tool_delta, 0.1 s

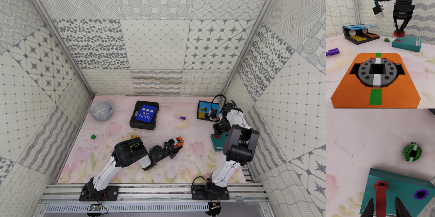R 377 807 441, 2 100 2, 94 -2 34, 32. L 109 841 372, 85 9 52, 52 -2 -85, 38. Camera 878, 0 78 63, 100 -1 0

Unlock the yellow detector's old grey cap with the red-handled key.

R496497508502498499495 L500500500500500500488
